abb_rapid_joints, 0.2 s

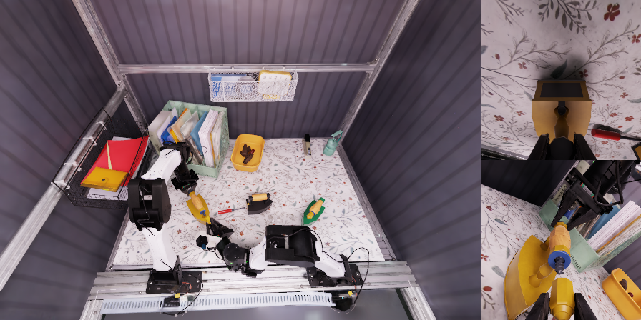R joints 83 132 56 76 51 -42, 192 170 98, 85 53 -1, 40 -64 66, 19. L joints -2 112 93 -79 5 -35, 340 271 103, -15 -9 -99, 54 -84 -1, 21. Camera -118 57 883, 63 -2 -78, -4 -100 0
T_ROB_R: MoveAbsJ [83.0,132.3,56.1,76.3,50.8,-41.9], vmax, fine, tool0;
T_ROB_R: g_MoveTo 18.6;
T_ROB_L: MoveAbsJ [-2.5,112.3,93.5,-78.6,4.9,-35.2], vmax, fine, tool0;
T_ROB_L: g_MoveTo 20.5;

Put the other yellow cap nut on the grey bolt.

T_ROB_R: MoveAbsJ [83.0,132.5,56.4,77.2,50.1,-42.0], vmax, fine, tool0;
T_ROB_R: g_MoveTo 12.0;
T_ROB_L: g_MoveTo 9.7;
